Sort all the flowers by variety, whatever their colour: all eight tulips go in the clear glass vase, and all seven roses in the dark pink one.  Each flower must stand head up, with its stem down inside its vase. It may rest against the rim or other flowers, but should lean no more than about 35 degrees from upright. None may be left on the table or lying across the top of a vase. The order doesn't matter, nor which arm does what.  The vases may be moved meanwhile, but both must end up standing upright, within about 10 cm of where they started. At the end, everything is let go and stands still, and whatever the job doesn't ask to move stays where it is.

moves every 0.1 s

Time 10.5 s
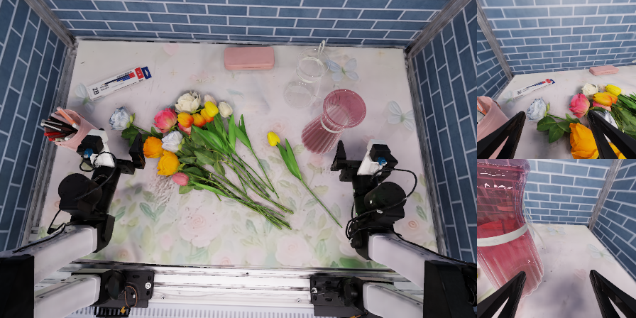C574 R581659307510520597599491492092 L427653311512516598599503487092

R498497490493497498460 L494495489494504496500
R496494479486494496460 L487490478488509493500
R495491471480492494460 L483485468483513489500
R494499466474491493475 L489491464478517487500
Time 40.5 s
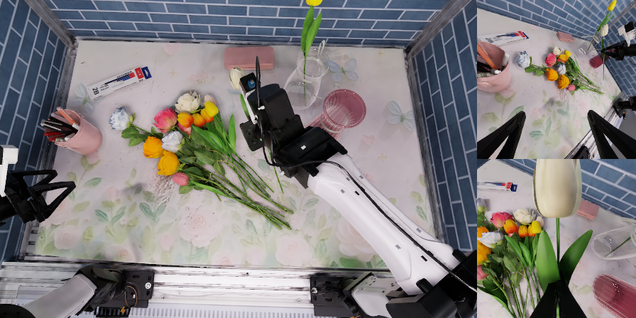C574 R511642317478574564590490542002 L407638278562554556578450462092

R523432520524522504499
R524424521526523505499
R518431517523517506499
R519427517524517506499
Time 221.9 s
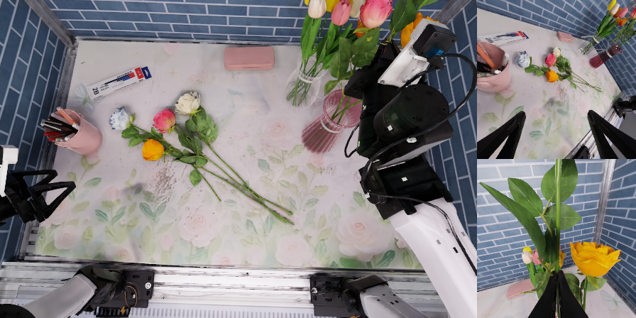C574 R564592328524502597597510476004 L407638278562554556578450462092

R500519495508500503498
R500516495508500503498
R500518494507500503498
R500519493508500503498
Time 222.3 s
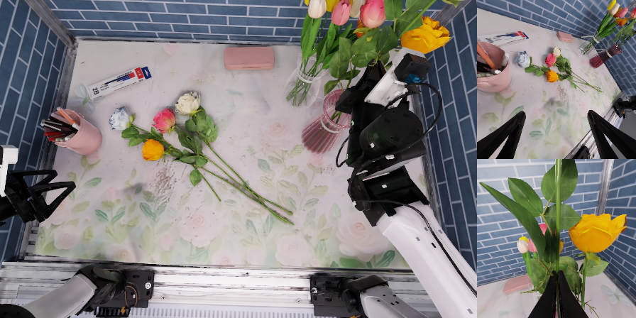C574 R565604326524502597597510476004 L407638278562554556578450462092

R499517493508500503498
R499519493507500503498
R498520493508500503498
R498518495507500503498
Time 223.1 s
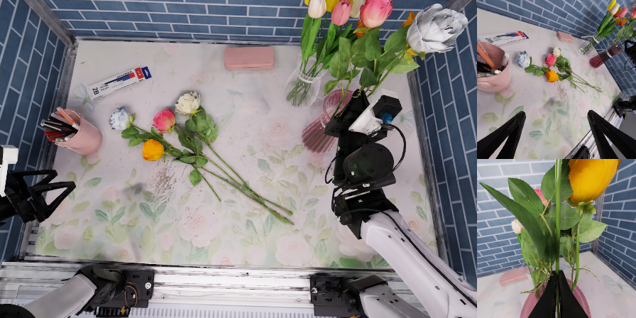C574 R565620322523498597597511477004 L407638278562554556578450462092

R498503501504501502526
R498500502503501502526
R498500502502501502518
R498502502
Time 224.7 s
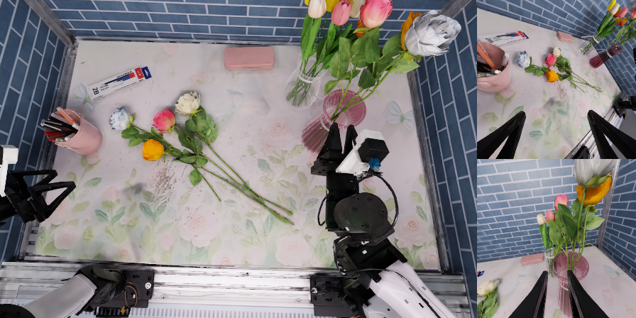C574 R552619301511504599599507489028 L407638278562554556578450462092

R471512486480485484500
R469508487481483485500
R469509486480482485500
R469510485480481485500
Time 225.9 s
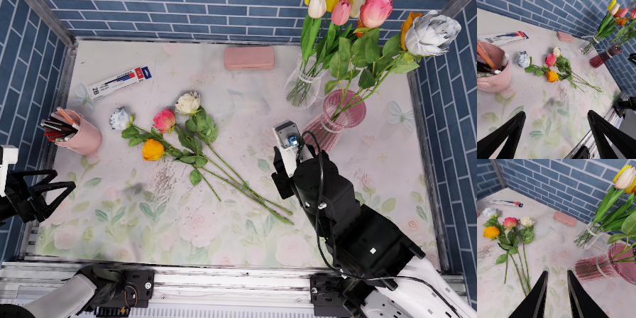C574 R523625292475557579589480542028 L407638278562554556578450462092

R475512480480480486500
R475512479480480486500
R476512478480480487500
R478512478480480487500
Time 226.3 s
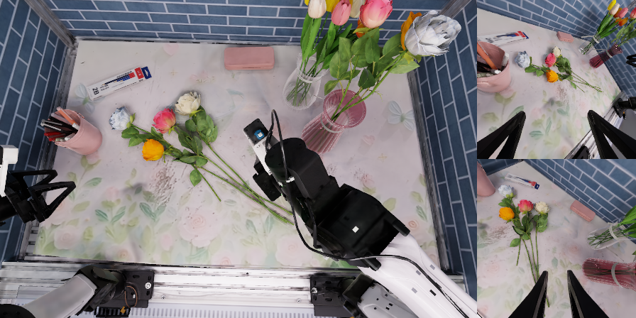C574 R514628289470572562577480560028 L407638278562554556578450462092

R479512478480480487500
R480511477480479486500
R480512476479479486500
R483511476480480487500
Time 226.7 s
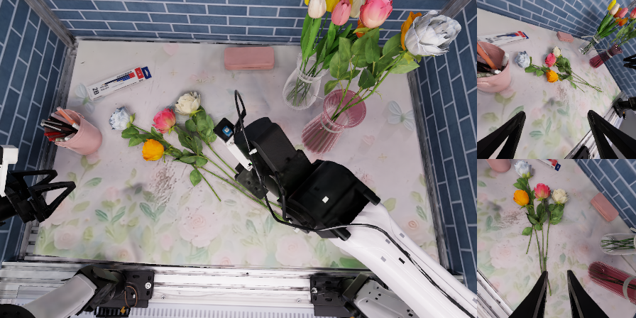C574 R505630287470585544563483575028 L407638278562554556578450462092

R487510476481482488500
R491509477483485490500
R497506480487489492500
R499505481489490493500
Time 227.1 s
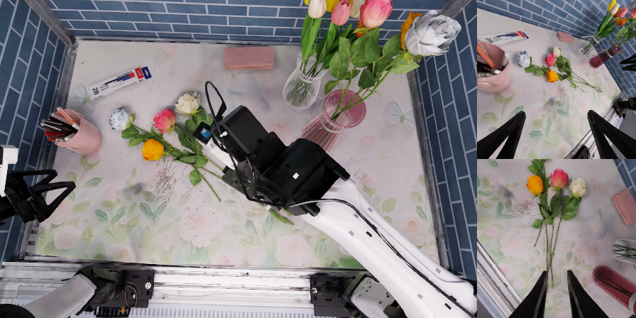C574 R501633284473591530553488584028 L407638278562554556578450462092

R499503483490491494500
R496502485490491495500
R496503486489491495500
R496504485489492494500
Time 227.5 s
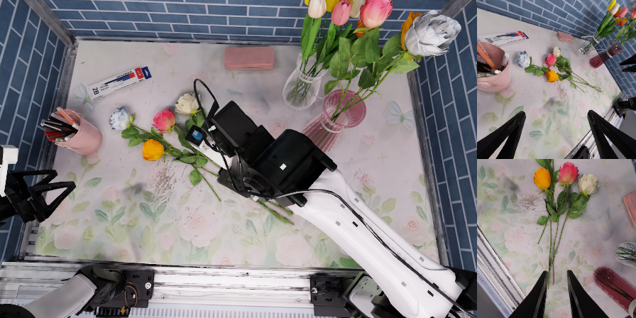C574 R498633283475594523547491588028 L407638278562554556578450462092

R497504485490492494500
R500503485491494496500
R504501486493495497500
R505500488494497498500
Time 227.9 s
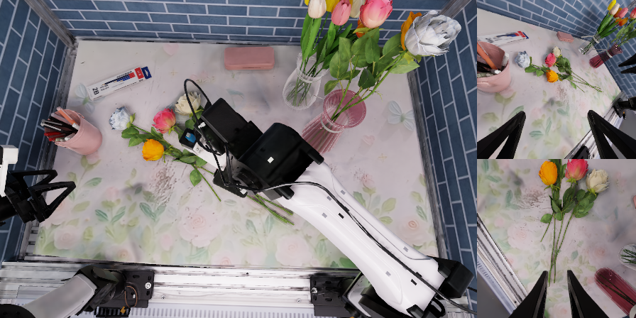C574 R497634282477595518543493590028 L407638278562554556578450462092

R504499490495497498500
R504499491495497499500
R503499493496498499500
R502501495497499499500
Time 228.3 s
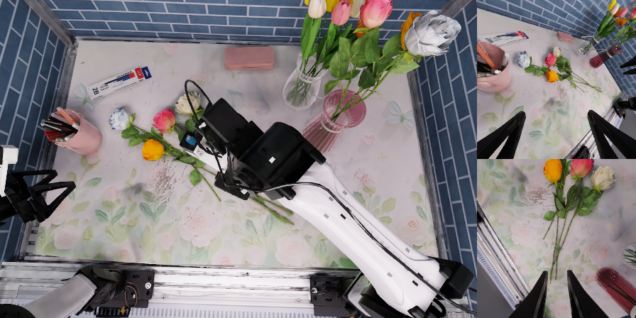C574 R498634280477596515541496591028 L407638278562554556578450462092

R501501498
hold
hold
hold
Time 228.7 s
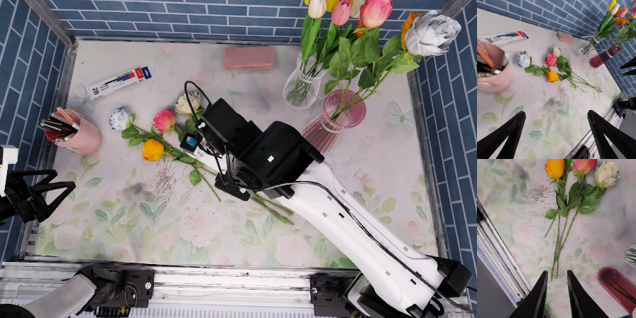C574 R498634279477597513541497591028 L407638278562554556578450462092

hold
hold
R496514503500501499489
R492528505499502498489
R491537506499503498494
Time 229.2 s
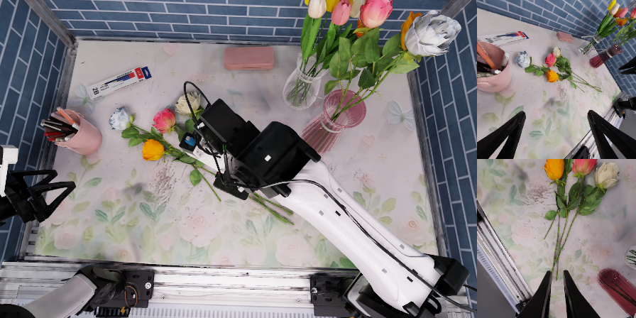C574 R497637280478597513541497591018 L407638278562554556578450462092

R489546507498504497500
R487546508499505498500
R486541509500505499500
R486542509500505498500
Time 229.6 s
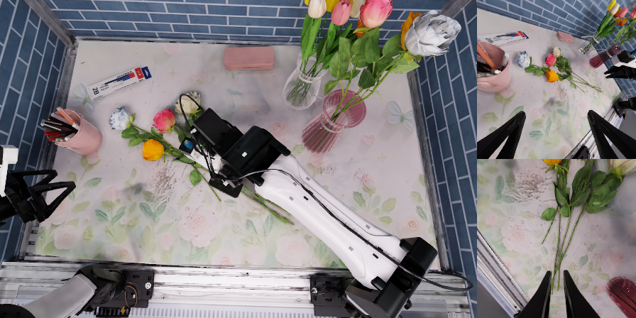C574 R494650282481598510543499590018 L407638278562554556578450462092

R486543510500505498500
R488541509500505498500
R489544507500505497500
R490544507500505497500
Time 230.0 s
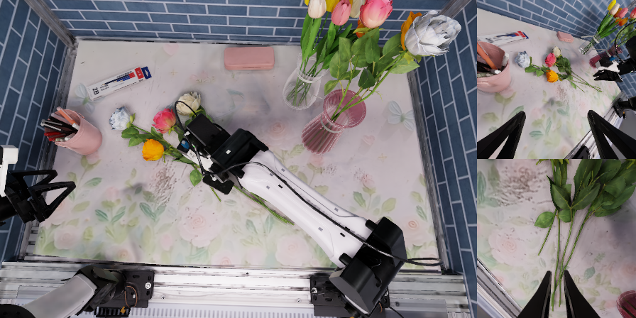C574 R490663284483598508546500589018 L407638278562554556578450462092

R491539506501504498500
R493539504501504498500
R496536503501503499500
R496532503502502499500
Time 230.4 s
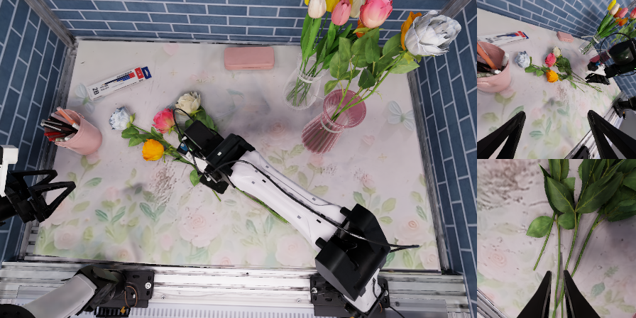C574 R488673286484598508548501588018 L407638278562554556578450462092

R497530503
R498526502
R499521501
R500519500
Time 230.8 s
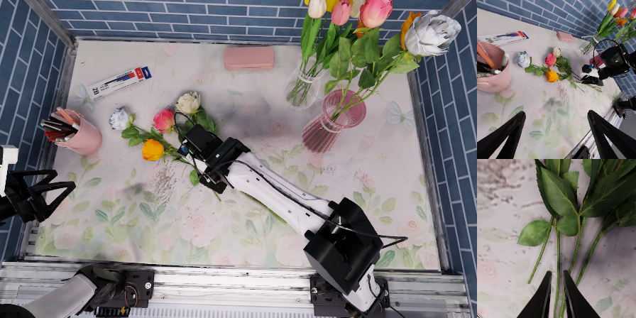C574 R486679287483598509548501588018 L407638278562554556578450462092

R501517499
R502516498501502498500
R503516498500502497500
R503516498500502497500
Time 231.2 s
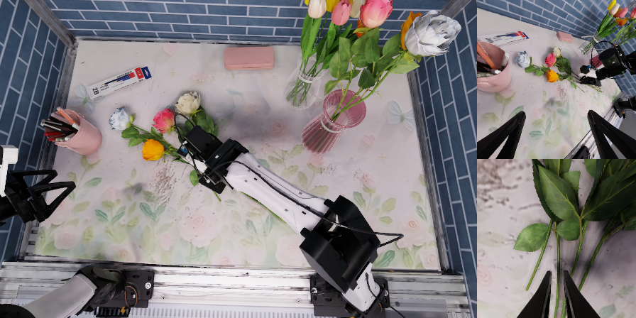C574 R486681287483598509548501588018 L407638278562554556578450462092

R501516499500502497500
R499514499
R499510499
R499507499
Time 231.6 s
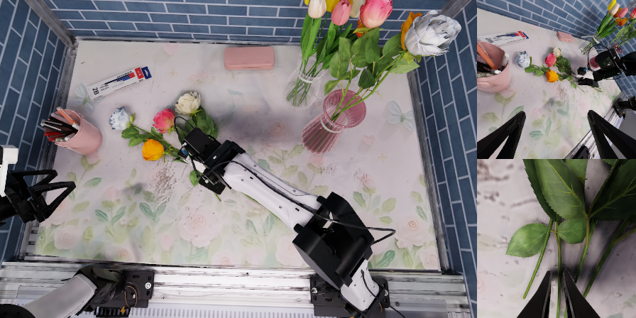C574 R486685287484598508548501588018 L407638278562554556578450462092

R500503501
R500502502
R500502501
R500502501
R500502501
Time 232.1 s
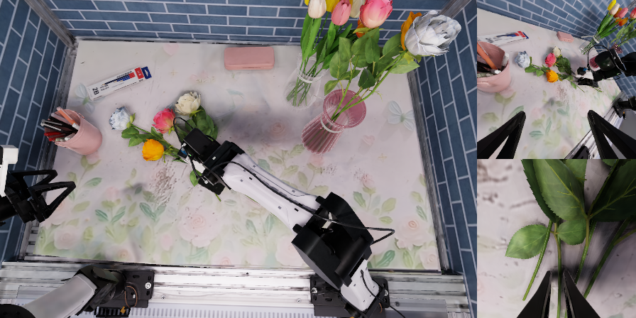C574 R485685287484598509549500587018 L407638278562554556578450462092

R501502500
R501502500
R501502500
R501502499
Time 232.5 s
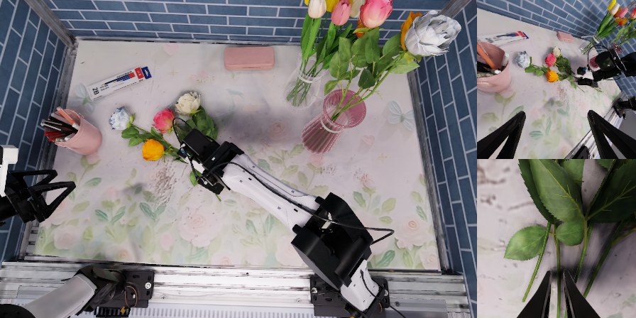C574 R485685287485598510550499587018 L407638278562554556578450462092

R501502499
R501501499
hold
R501501499500500500483
R500500500500500500483
R501483500503500504495
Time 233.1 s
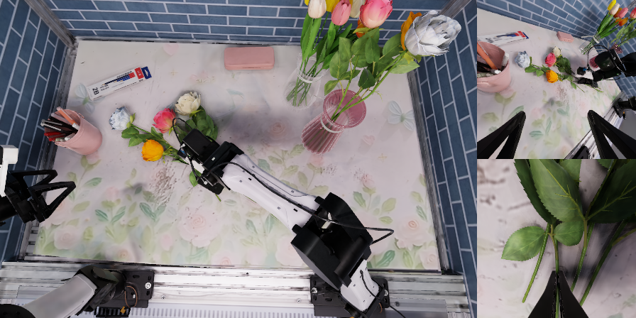C574 R485685287485598510550499587004 L407638278562554556578450462092

R501465500505500509500
R503443498509500515500
R503420499513500522500
R498428504512500520498
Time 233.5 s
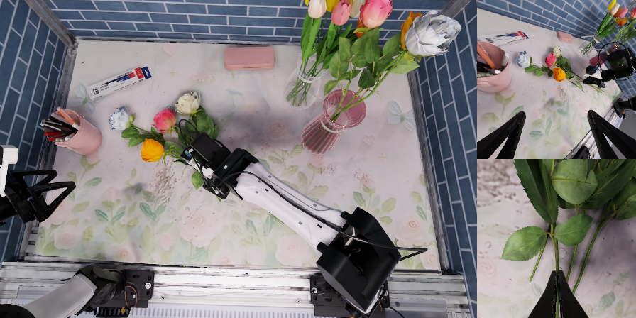C574 R488674285477596516550497587004 L407638278562554556578450462092

R497425504513500523498
R500429502512499523498
R511426497512501523498
R514414499515502525498
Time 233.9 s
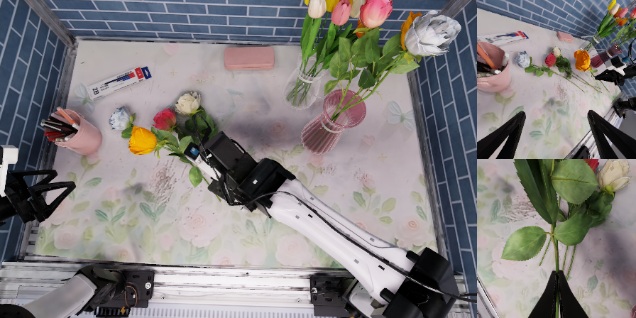C574 R490656283461588527551496586004 L407638278562554556578450462092

R517412508518507523498
R521417513518512520498
R525427518517517516498
R530434521517520513498
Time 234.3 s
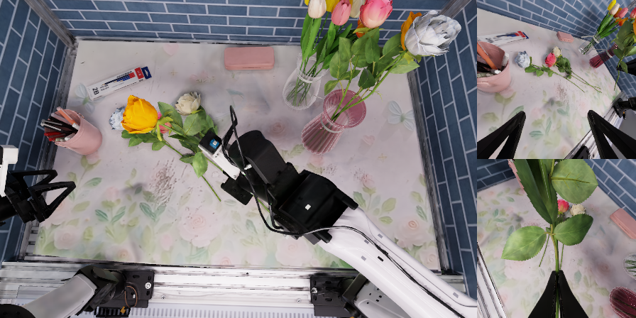C574 R495634285450575545560492580004 L407638278562554556578450462092

R534435522517522512498
R537432523518523513498
R539428524519524513498
R540424524521524514498
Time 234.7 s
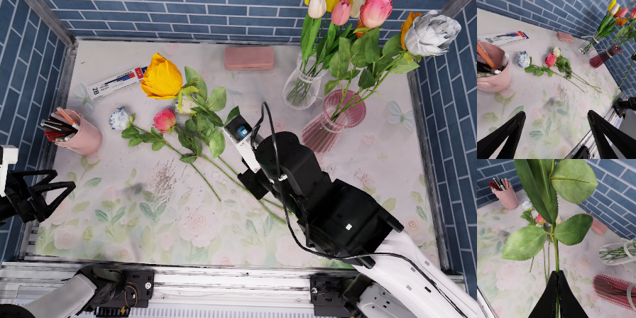C574 R504622289456566561573487567004 L407638278562554556578450462092

R541421525522524514498
R531434520518518512498
R533432520518518513498
R538430521519519513498
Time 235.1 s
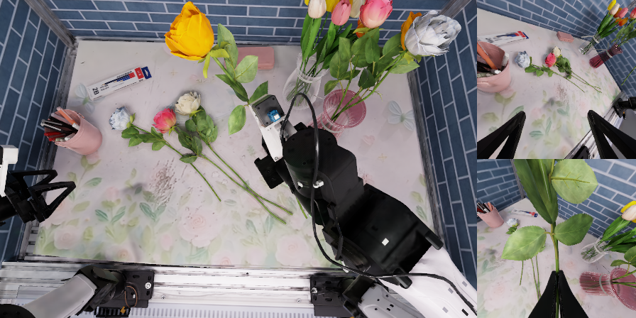C574 R514607296466554577585483549004 L407638278562554556578450462092

R547423523521522514498
R538432517519517513498
R541429516520518514498
R546429517521518514498
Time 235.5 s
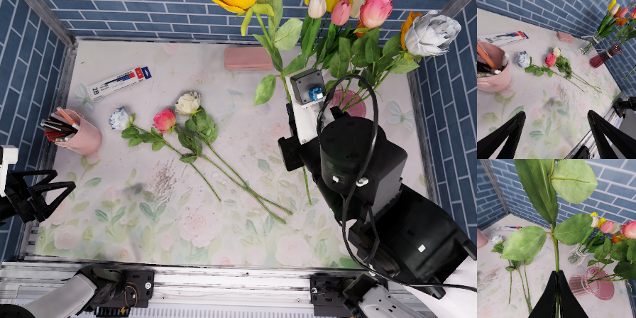C574 R524595302477542588593483532004 L407638278562554556578450462092

R539439514518515512498
R545434515520516512498
R549430515521517513498
R541438511519514512498
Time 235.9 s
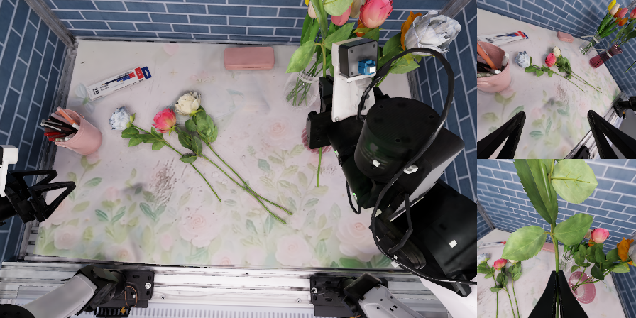C574 R536585308489531594598486516004 L407638278562554556578450462092

R547435513520516512498
R550435514521516511498
R558429518523518512498
R546440513520514510498
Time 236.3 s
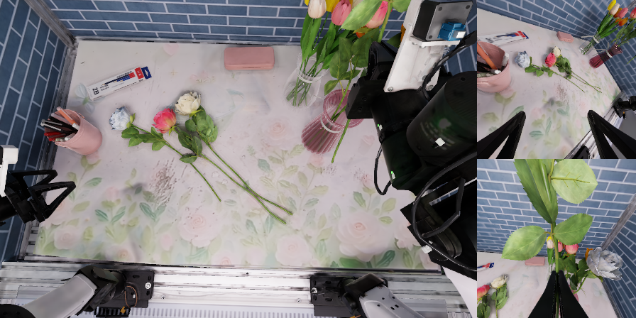C574 R551573314504518598600492498004 L407638278562554556578450462092

R543443514519513510498
R539452515517512509498
R539453518517512508498
R535458515516510507498
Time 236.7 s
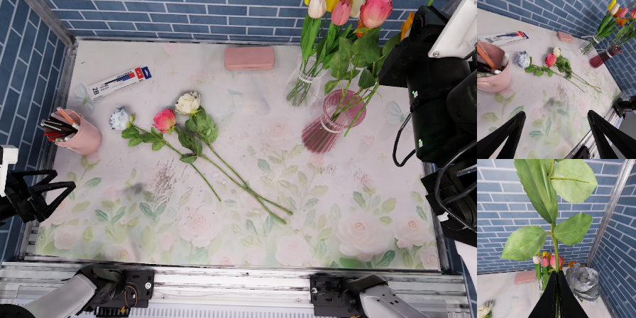C574 R562566321516510598599497485004 L407638278562554556578450462092

R525462508515507506498
R519467507514505505498
R515470506513503505498
R513472506512502504498
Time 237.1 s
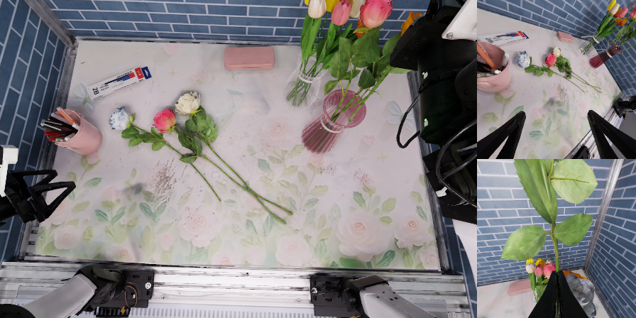C574 R567565326521507598598499479004 L407638278562554556578450462092

R512473505511502504498
R510472503511501504498
R509471501511501504498
R509472501511501503498
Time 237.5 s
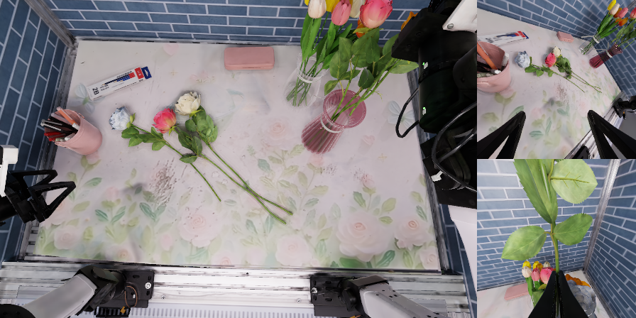C574 R569566329523506597597501477004 L407638278562554556578450462092

R509473501511501503498
R509473500511501503498
R508473498511500503498
R506472496510500503498
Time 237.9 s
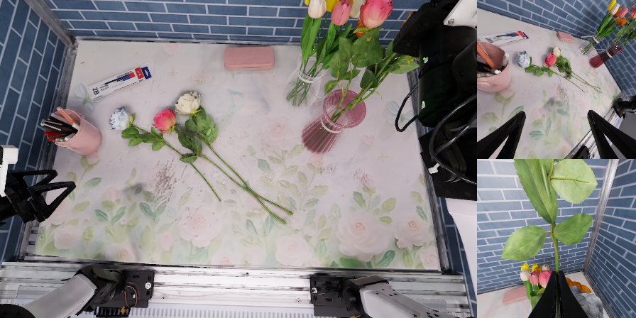C574 R570565331524504597597501476004 L407638278562554556578450462092

R505473494510500502498
R505474494509500502498
R505474494509500502498
R505475494509500502498
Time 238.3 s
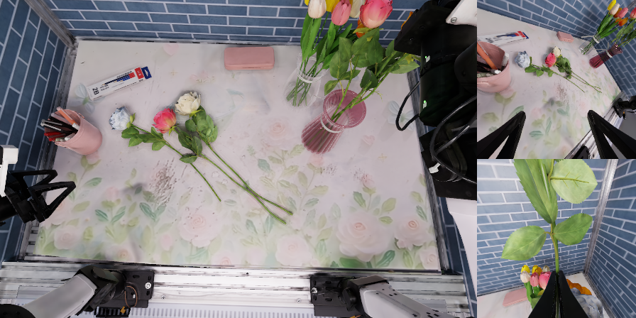C574 R570564331524503597597502476004 L407638278562554556578450462092

R505477494508500502498
R504481494506500502498
R502486494504500501498
R501492495
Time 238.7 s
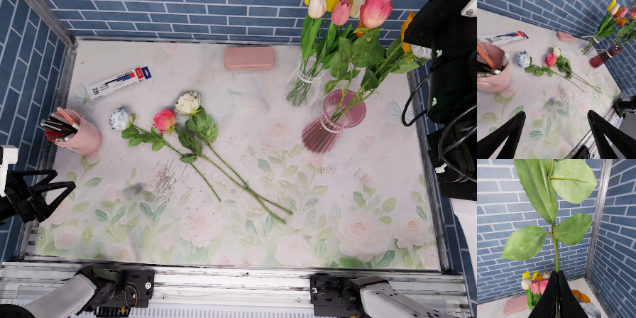C574 R571560331524497597597505476004 L407638278562554556578450462092

R500496496
R500498496
R500500497
hold
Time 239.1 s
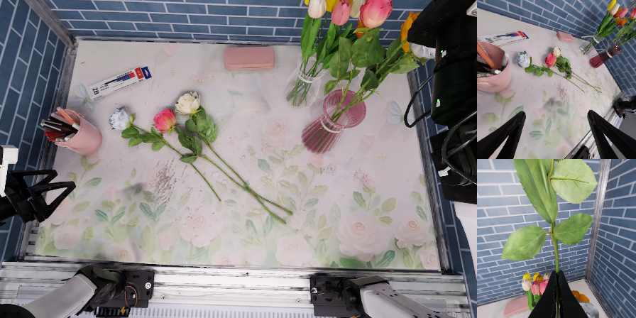C574 R572558330524496597597506476004 L407638278562554556578450462092

R500502500
R500504501
R500504501
R499504501
R499504501
R500504501
R500504501
R500504501
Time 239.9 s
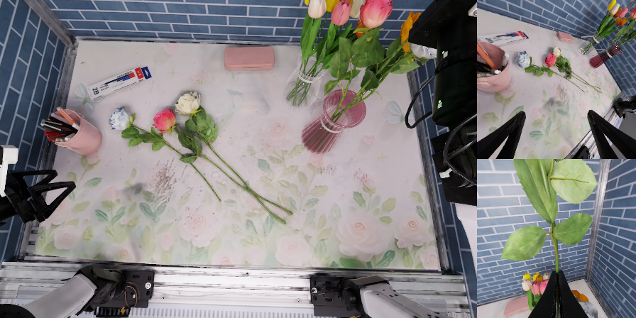C574 R572558329524496597597506476004 L407638278562554556578450462092

R500503501
R500503501
R500502501
R499512501
R499521502
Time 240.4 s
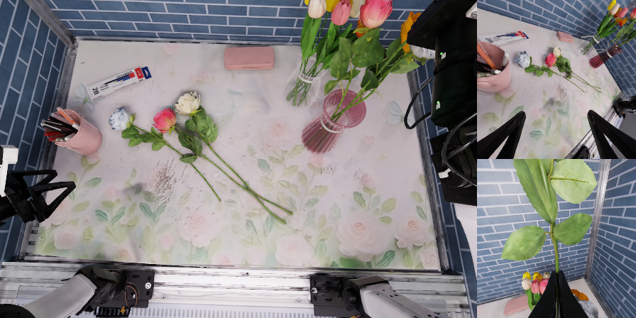C574 R572560329524498597597505476004 L407638278562554556578450462092

R499533501
R499533500
R499530498504500501498
R499525497506500501498
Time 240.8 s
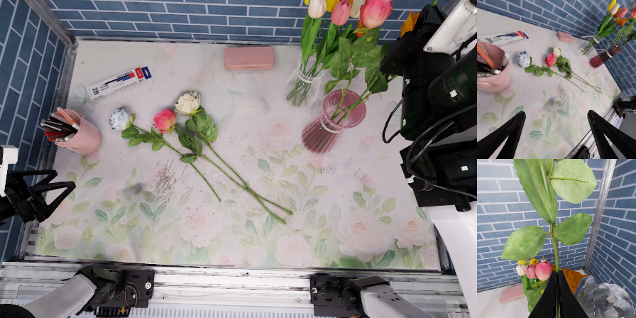C574 R571577330524504597597502476004 L407638278562554556578450462092

R498522496508500502498
R498522496508500502498
R497522495508500502498
R497522495508500502498
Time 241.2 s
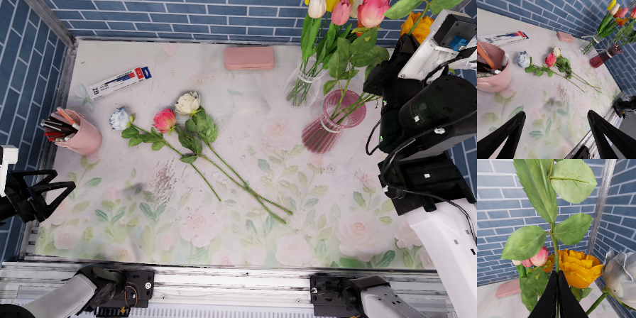C574 R571591329524504597597502476004 L407638278562554556578450462092

R495522494508500502498
R494522494508500502498
R493522493508500502498
R494522493508501502498
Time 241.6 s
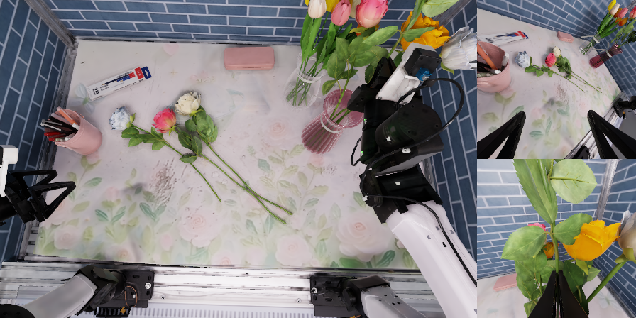C574 R569604328523503597597502477004 L407638278562554556578450462092

R495523493508501502498
R495524494508501502498
R496522496507501502498
R496520498506502502498
